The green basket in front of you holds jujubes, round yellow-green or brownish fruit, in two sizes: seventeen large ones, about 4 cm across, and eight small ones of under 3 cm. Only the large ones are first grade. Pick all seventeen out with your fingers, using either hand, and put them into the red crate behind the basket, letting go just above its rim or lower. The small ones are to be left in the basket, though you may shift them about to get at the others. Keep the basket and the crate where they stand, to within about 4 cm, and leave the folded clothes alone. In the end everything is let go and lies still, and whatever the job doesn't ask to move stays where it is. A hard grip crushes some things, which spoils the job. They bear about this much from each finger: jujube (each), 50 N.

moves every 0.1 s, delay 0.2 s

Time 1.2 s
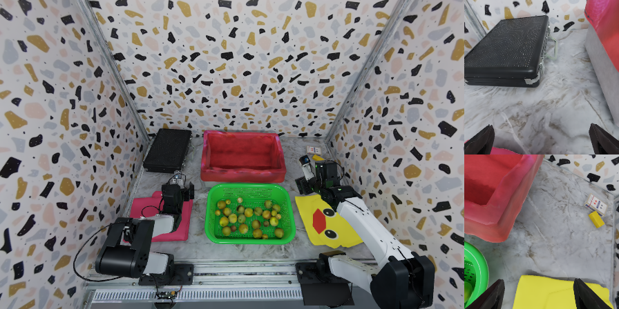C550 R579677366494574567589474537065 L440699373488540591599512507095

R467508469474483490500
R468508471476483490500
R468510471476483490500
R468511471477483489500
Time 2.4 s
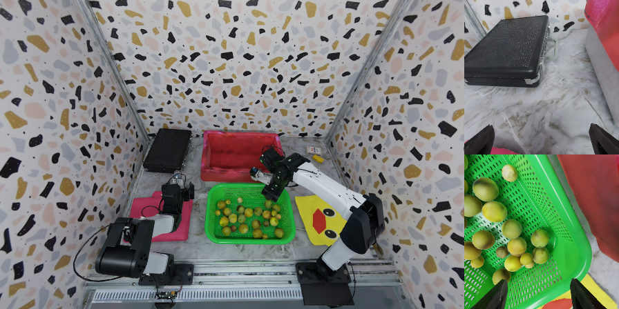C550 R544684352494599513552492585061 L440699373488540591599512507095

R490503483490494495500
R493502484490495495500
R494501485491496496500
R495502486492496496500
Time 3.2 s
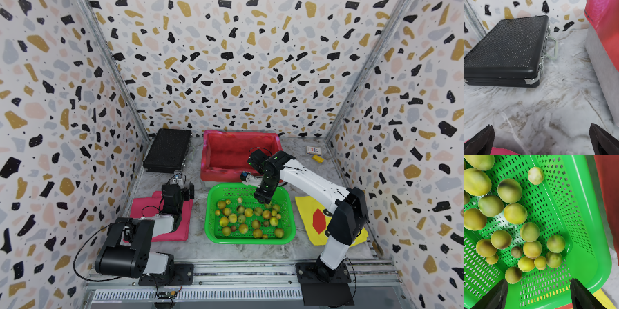C550 R537686348497600505545497589061 L440699373488540591599512507095

R498501489495500497500
R501501489495500497500
R503500491495500497500
R503500491495500497500
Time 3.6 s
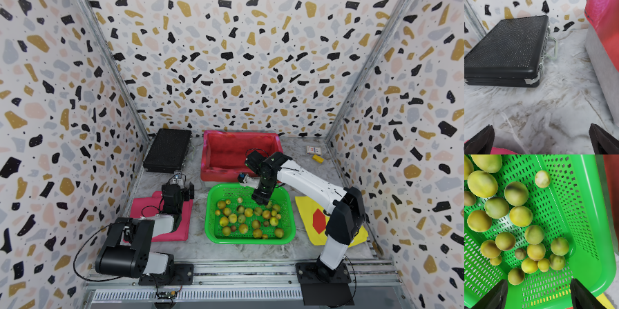C550 R535686347497600504544498590061 L440699373488540591599512507095

R503500491495500497500
R503500491495500497500
R503500492496500498500
R502500494497500498500
R502500496
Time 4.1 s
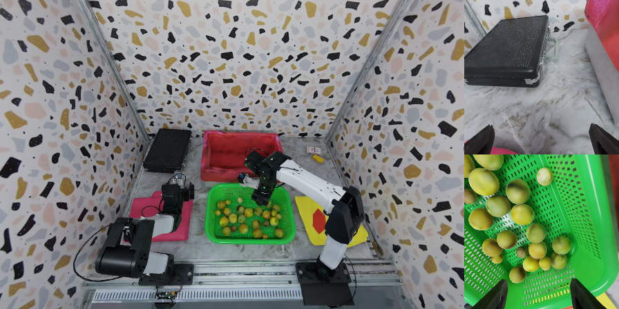C550 R535686346498600502544499590061 L440699373488540591599512507095

hold
hold
hold
hold
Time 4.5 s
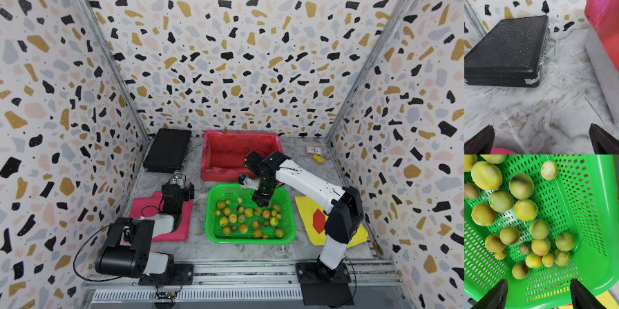C550 R535686345500600500544500590061 L440699373488540591599512507095

R498512501501499500500 L500495497500500500495
R496524501501498500500 L500490494500500500495
R497537501500496500500 L500482490498500500493
R497544502501494501500 L500476488496501500493
R496546505502493502500 L502473484490502500493
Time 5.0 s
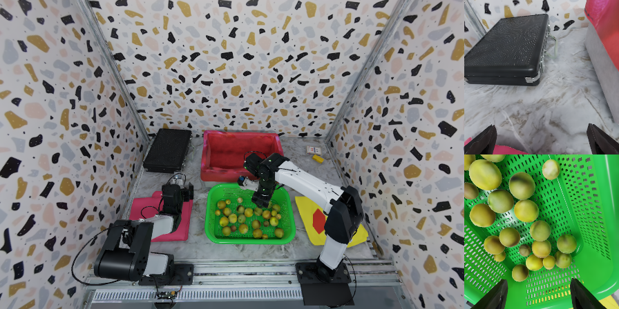C550 R535690344500600499543501590061 L440698372488541590599512507090

R495545506503493503500 L505471482485502499493
R494543507503494503500 L510478478482502499493
R494542507503496503500 L515490473479503499493
R494536507503497503500 L518503470476503500493
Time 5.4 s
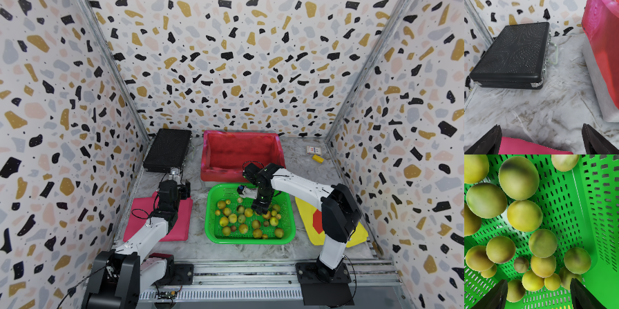C550 R536705343502600497539502592061 L441684368489545589599512506078

R495531506503498503500 L518505469476502500493
R495523506503498503500 L518501471478500500493
R496518505503498502500 L517498472480499500493
R497513503502498502495 L517499473480499501493
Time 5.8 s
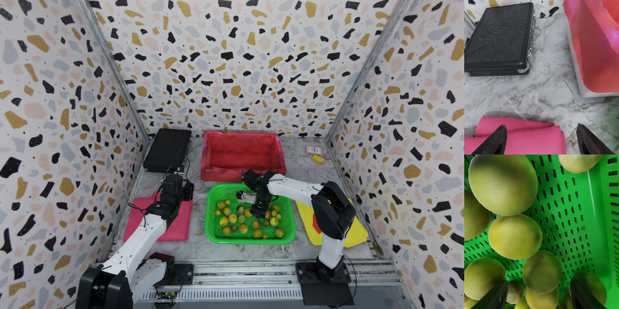C550 R536714344501600498538501593061 L448683362495561579599512497069

R499509502501498501495 L516501474480498501495
R500507500501498501493 L516502474480498502500
R501507500500498500493 L516501475480498502500
R501506499500498500493 L516501475480498502500
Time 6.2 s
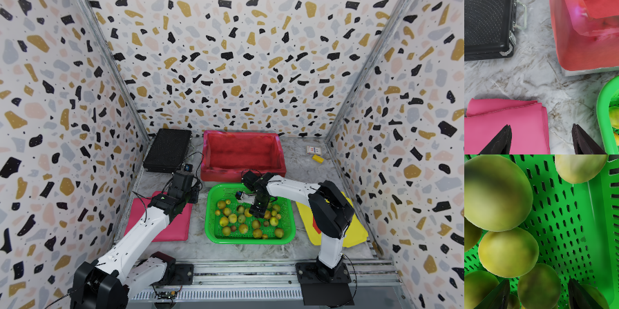C550 R534716345500600500538500593056 L457683356498575566599510491061

R502506499500498500493 L517500475481498501500
R502505499500499500493 L517501475481498501500
R501503499500499500493 L518501474480499501500
R500492500500500500493 L520501475480500500500
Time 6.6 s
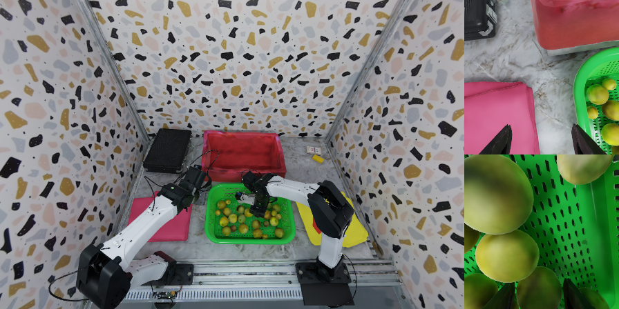C550 R535718345500600500537500593046 L464683351498586551599509488061

R500483501500500500493 L521502474480500500500
R500468501501501501493 L520502474481500500500
R500454501502502502495 L518502474481500500500
R499454501502503502495 L512500479485499500500
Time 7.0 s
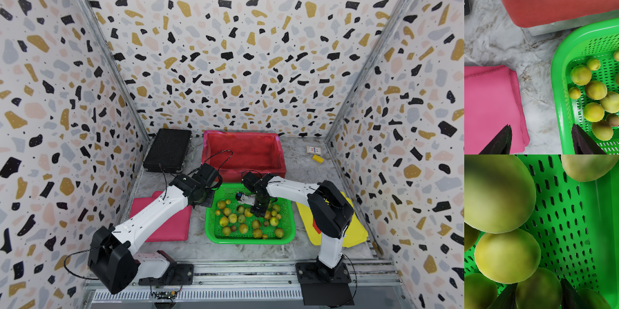C550 R535717345500600499536501593041 L472684345499594534598507484061

R500447503505506505506 L511500480486499500500
R502446504506510506500 L511500481487500500500
R504442504507513507500 L514500481487500500500
R503453504506511506500 L509499485490500500500
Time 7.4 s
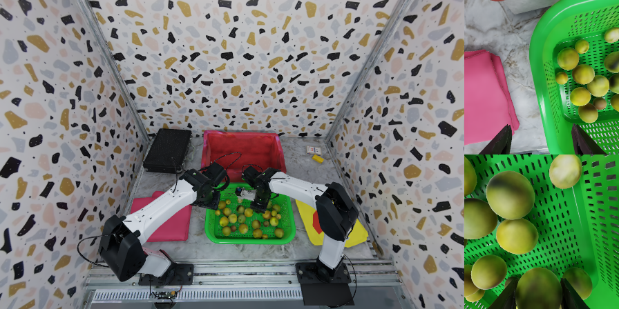C550 R534707346498600502537499593040 L477686341499598521598504482061

R503453508507512507500 L510499485490500501500
R506453511508514507500 L511500484489500501500
R506450514508515508500 L513501483488500501500
R507445520511517510500 L513503482487500501500
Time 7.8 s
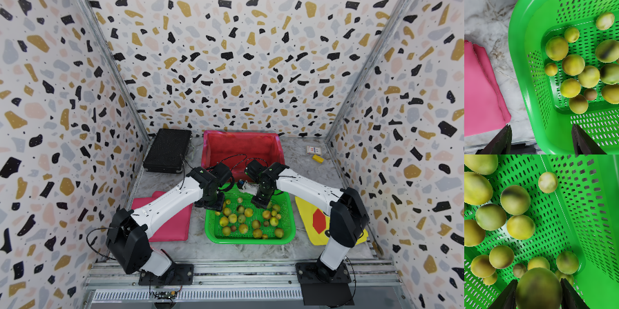C550 R534695347492599507546497589040 L483687338500599511598502480061

R508445524512518511500 L513504481487500501500
R509451523511517510500 L512503483488500500500
R511455528511517509500 L512505482488500500500
R511457533511517510500 L512506482487500501500
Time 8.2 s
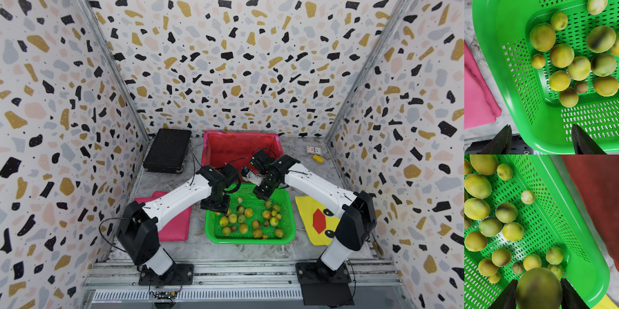C550 R535683353485597517559495581040 L488690334500600501598500479061

R510465526509514508500 L509503486490500501500
R509470528509513507500 L509504486490500501500
R508474529509512507500 L507503486491500501500
R506477527509510506500 L506502488492500501500
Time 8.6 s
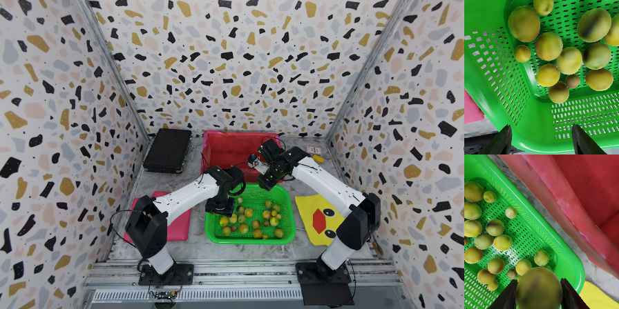C550 R537676360482595524568494573040 L491693332500600493598498478061

R506480529509510506500 L506502488492500501500
R504483528508509506500 L505502489492500501500
R503484527508508505500 L505501489493500501500
R503483526508507505500 L504501489494500502500
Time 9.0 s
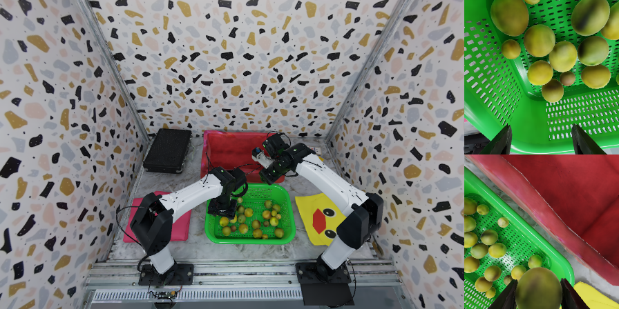C550 R539673366480593530574494567040 L494695330501599487597496477061

R502482524507506505500 L504500490495500502500
R502482522507506505500 L503500491495499501500
R501483520507506505500 L502499492496499501500
R501485518506505504500 L503499493496499501500
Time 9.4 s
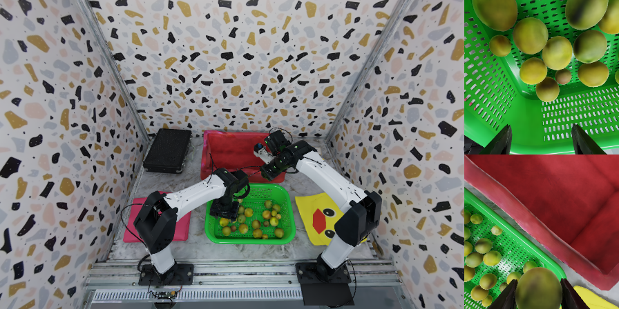C550 R540672370480592533576494565040 L496697328501599484597496477061

R501485518506505504500 L503500493497499502500
R501484520506505505500 L504502492497499502500
R502484518506505505500 L503501493
R500485515506504504500 L501499495
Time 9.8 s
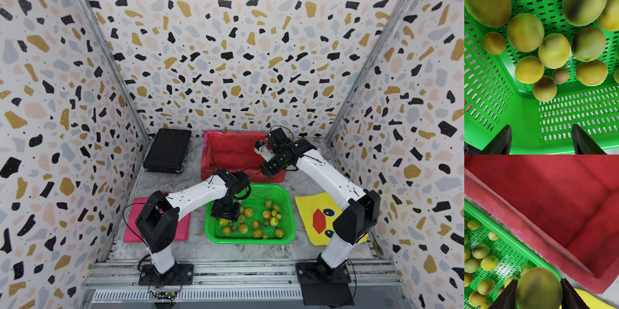C550 R541671373480592534577494563040 L497697327501598483597495477061

R499485512506504504500 L499499495497499501500
R499486511505503504500 L499499495497499502500
R499486511505503503500 L498499495497499502500
R499486510505503503500 L498499495497499502500
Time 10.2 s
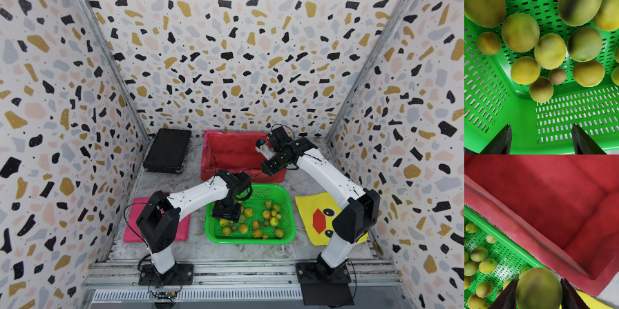C550 R541671375479591535578494562040 L498698327501599483597495477061

R500488509505503503500 L498498495
R501493506503503502500 L498497496
R502496503 L498498497
R501497501 L499499498
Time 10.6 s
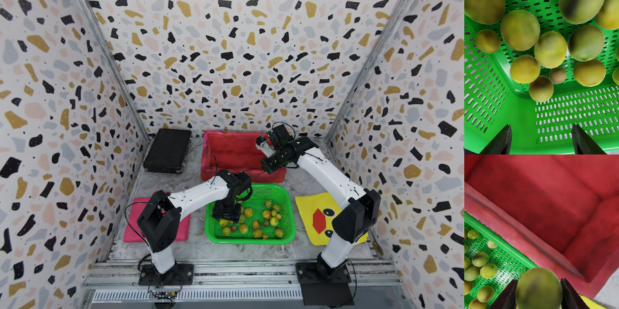C550 R541668377478590538580494560040 L498698326500598481597495478061

R500497500
R500497500
R500497500
R500497499
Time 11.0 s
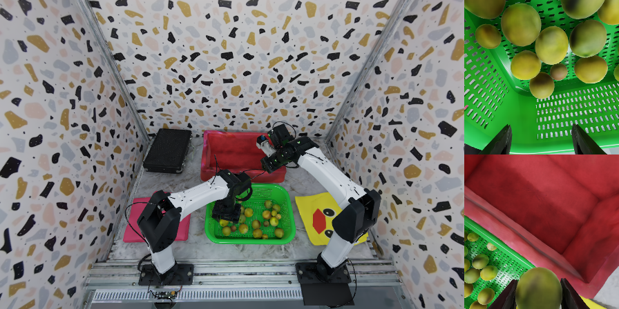C550 R541668377477589539581495559040 L497698326500598480597496478061

hold
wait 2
R497499511500501500500 L502510499504503500500
R495499524500503501500 L503519497507506500500
R492503536499505501500 L502531497509508500500
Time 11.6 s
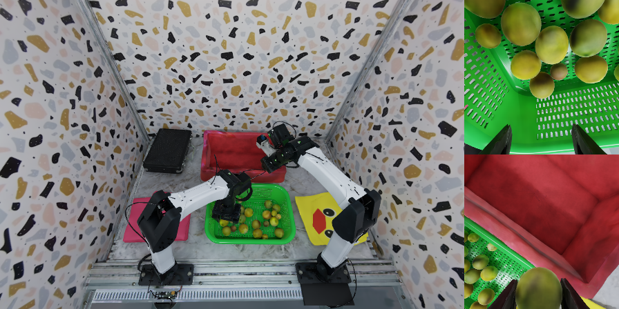C550 R541667378477589540581494559040 L497698326500598480597496478061

R493515540495507500500 L500536500511508500500
R494529535492508500500 L500533505511505498500
R495536531492508500500 L502529508510503497500
R497543524493508500500 L503523509508502497500
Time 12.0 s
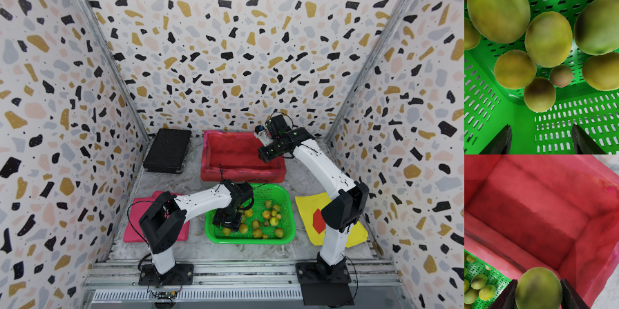C550 R537664390476586544583495555040 L497707322496598482596499471061

R497545522494508501500 L504521509507501497500
R497542520496507501500 L502518507505501498500
R497541519497507501500 L500517505504501500500
R499534512497505500521 L498512504503501500495
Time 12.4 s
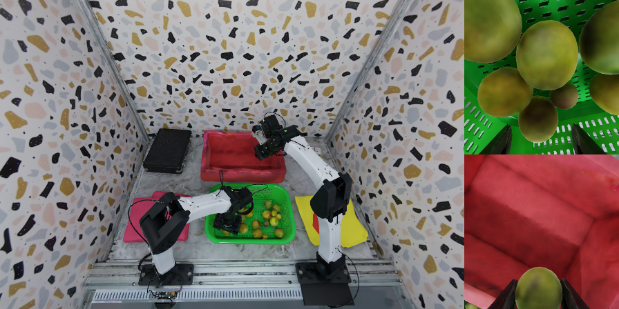C550 R535674399478588542588499548040 L498714322499599487595498470061

R500527507497503500521 L498509503503501500495
R501513499497502499512 L497507502503501501493
R502504493496501498500 L496506502503501501493
R502493483493499497500 L496506502502501501493
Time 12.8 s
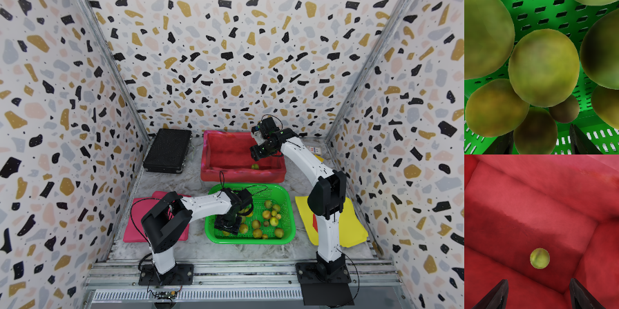C550 R534678401478588543589500545060 L499716323499599488595497470055

R502481476491498496500 L496506502502501501493
R502485478492498496500 L497504502502501501493
R504496469489497495500 L498502502502501501493
R506510458484495492500 L499501502501501500493
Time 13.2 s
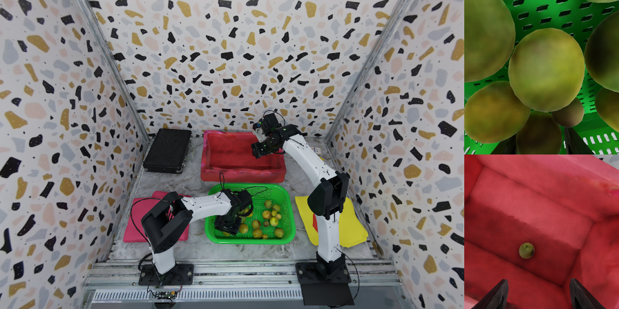C550 R535667400477587544589501545060 L498717323499599489595498470044

R507510449483494492500 L500491502501501500493
R508503446485493493500 L500482502500500500493
R510499447488493494500 L500467504501500500495
R511498448488492495500 L501453505502500499495
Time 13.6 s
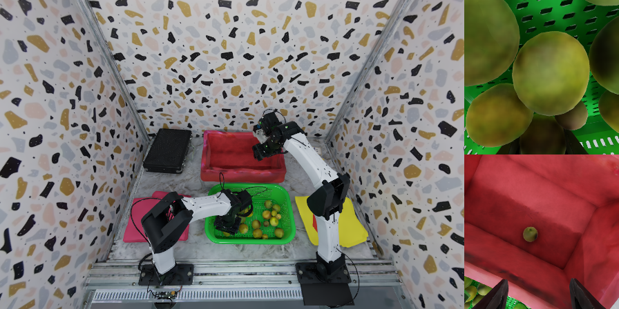C550 R536669390482593533588501547060 L498717323498599490595499469039

R508501457489493496500 L501452504503500498506
R507506461489493496500 L498450506504500497500
R506510461489493495500 L494451507505500498500
R507511459488493495500 L494449510507500498500
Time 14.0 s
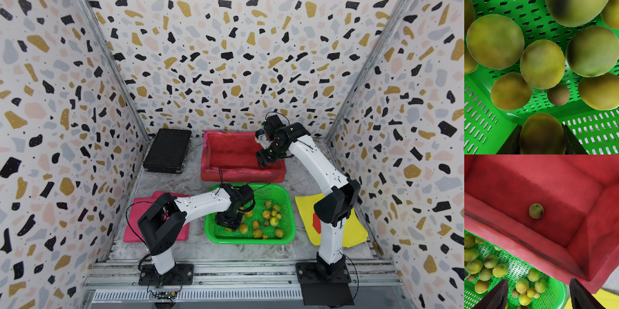C550 R539666380483595527586501550060 L500708325500600493595498469039

R505507467491494496500 L494458509506500498500
R505506467491494497500 L492458513507499497500
R505507466491494496500 L491458517507499497500
R506509461489494496500 L492453522509499496500
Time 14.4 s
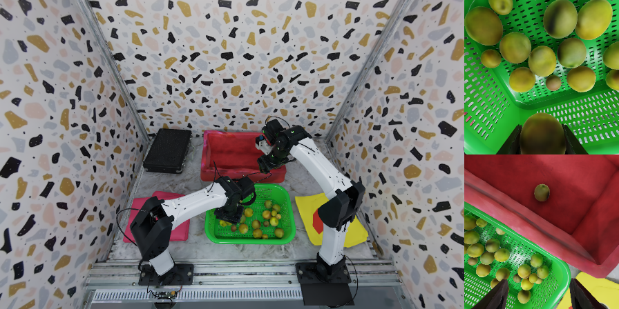C550 R541668373485597520585502553060 L500696328502600499595498469039

R504508467491494497500 L494460518508500496500
R504510464490494496500 L492463520509501496500
R504512460489494496500 L490464524509501496500
R504512461489494496500 L492466525509500496500
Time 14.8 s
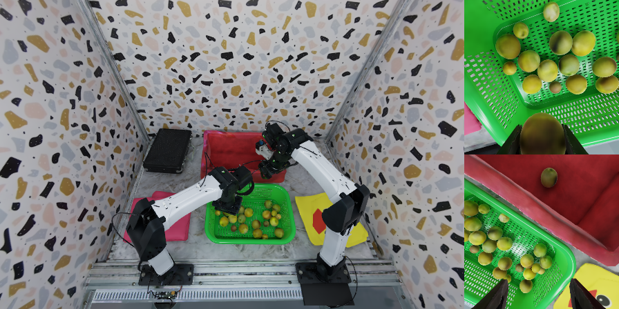C550 R542669365486598515583503556060 L498685335505600507595497470039

R503515457487493495500 L493465530511500495500
R502518455487493495500 L493469533511501495500
R499526451486492494500 L492471539511501494500
R496529452485492494500 L492473543512501494500
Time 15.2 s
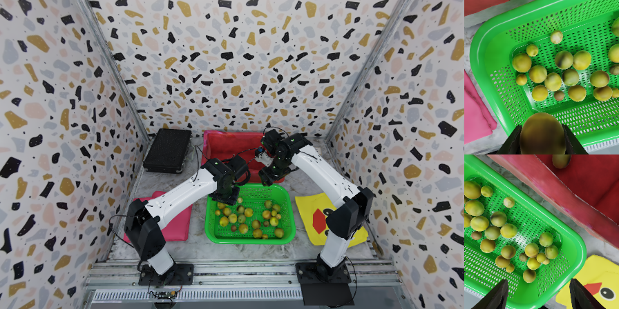C550 R542672356489599507580505560060 L496678344509599515595496470039

R492531458486493495500 L495478546512501494500
R489533464487495496500 L498482548513502494500
R488534469488496496500 L499484549512502494500
R487533473489496496500 L500484547512502494500
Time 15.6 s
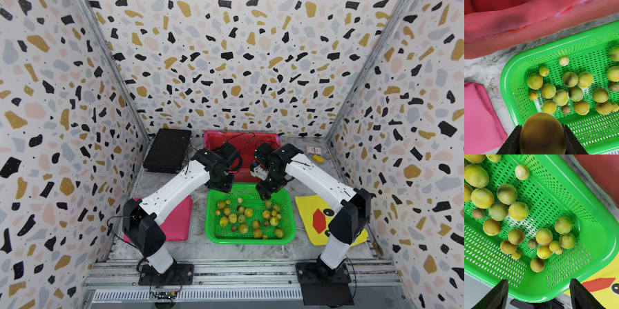C550 R539680346494600496575507565060 L493673354512597522596495471039

R491526480491497497500 L502484535510502495500
R493527482491498496500 L504485531510502495500
R496527482490498495500 L504485528509502495500
R497526482491498495500 L503485527508501495500
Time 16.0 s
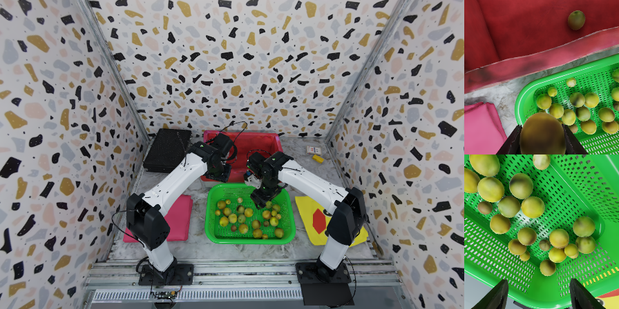C550 R535686340494599492573510568060 L491672365514595529596495471039

R498525482491498495500 L503485526507501494500
R499523482491499495500 L504486523507501495500
R499522483491499495500 L504486521507502495500
R501521484491499495500 L505487518506502495500
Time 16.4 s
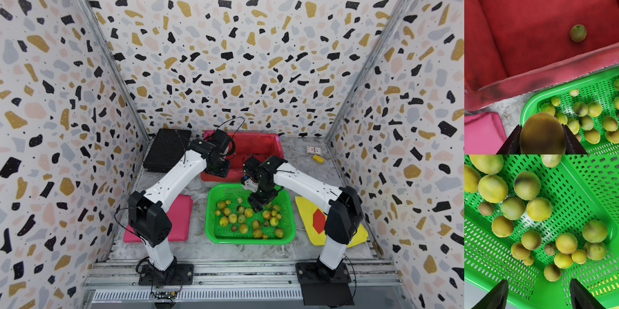C550 R533690338495599489572511569060 L490671371515593533596495471039

R502520483492499495500 L505486518506501495500
R502519483492499495500 L505486518506501495500
R502519483493499495500 L505486518506501494500
R502519484493499495500 L504487517505501494500
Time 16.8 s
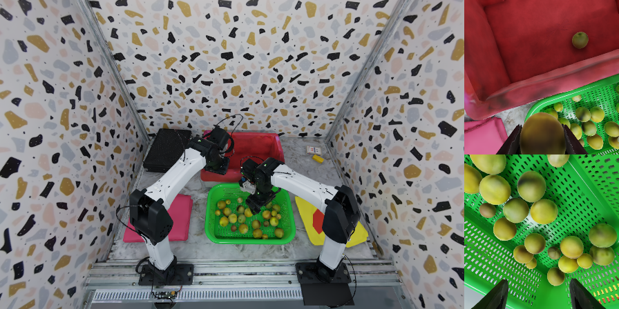C550 R531693337496599488572512569060 L489670374515592535595496470039

R504517485493499495500 L505487514505501495500
R505515486493500495500 L506487511504501495500
R506514486493500495500 L507488509504501495500
R507514486493499495500 L507488508504501495500
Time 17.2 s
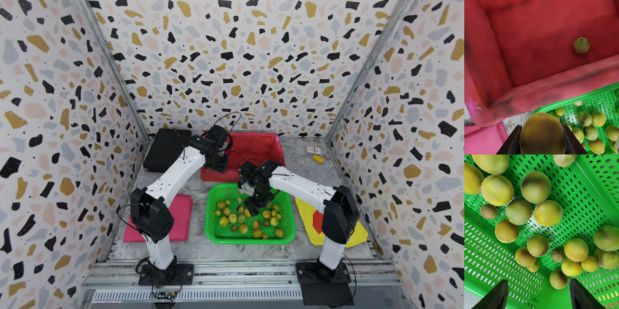C550 R530694336495599488571512569060 L488670377515592536596495471039

R507513486493499495500 L507489508504501495500
R507512486493499495500 L507489508504501495500
R506510488493499495500 L505490507504501496500
R505507491495499496500 L503493505503501497500
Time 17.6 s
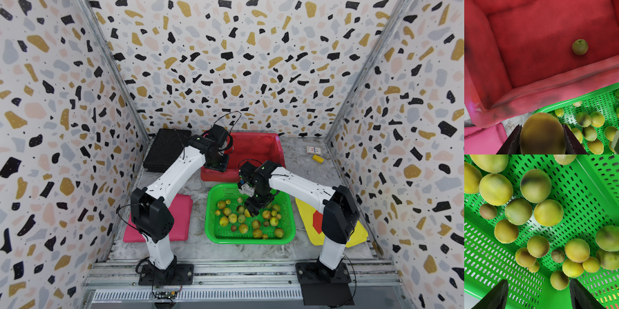C550 R530695335496599487572512569060 L489669377517591537595495470039

R504503494497500497500 L501496503
R503500496 L501498501
R502499498
R502499499
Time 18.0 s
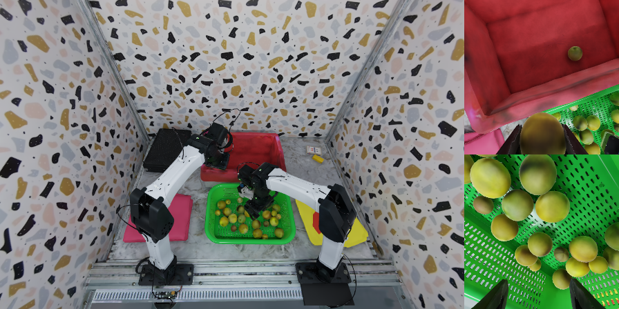C550 R531698333499598482572513569060 L490667379520590539595493470039

hold
hold
hold
R501509499500503501500 L502499509
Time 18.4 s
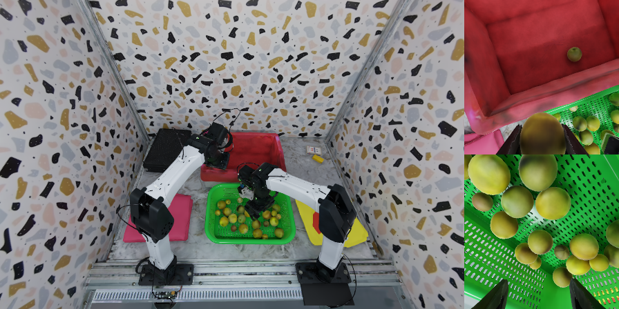C550 R531698333500598481572513568060 L490667379520590539595492469039

R501520497500505501500 L505499519501501501500
R499529497501507501500 L507501529501502502500
R494531500503508503500 L507508532500503503500
R490529503505506505500 L505516530499503504500
R488529504505504505500 L504520528498504504500
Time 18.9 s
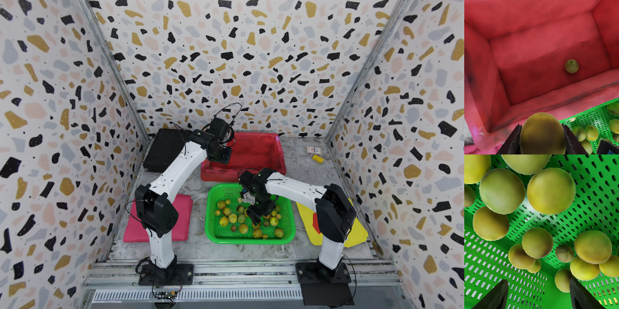C550 R534705329503597478575512565060 L493665387522588543594493468039

R488524505505502505500 L504525524499504504500
R488521506504501505500 L504529523499504504500
R490517506503500504500 L503534519500504504500
R493516504502500502500 L504535520501504503500
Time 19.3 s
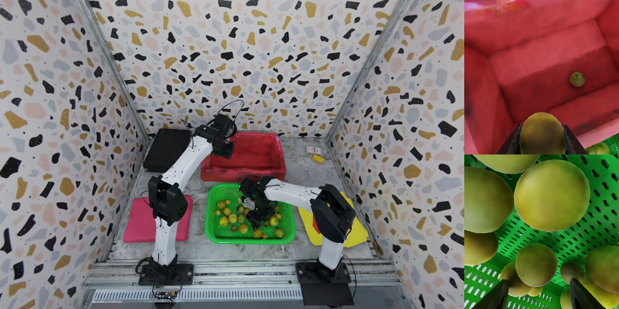C550 R534713328501598479578512562060 L495670396521588543593495465039

R497513503502500501495 L503532519502503502500
R499510502502500500495 L503532517501502502500
R499507503502500500493 L502525511500501501517
R497505505503499500493 L500518506500501501517
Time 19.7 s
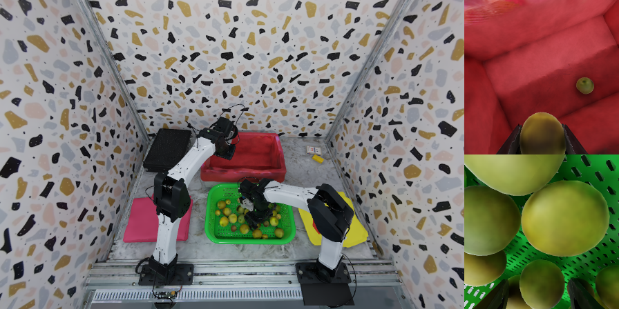C550 R532716328498598479578515561057 L497677401520588544592498461039

R497504506503499500493 L499505498499500501510
R498504505503499500493 L498496492
R498504505502499500493 L497483482496501504500
R498504505502500500493 L497471474494503506500
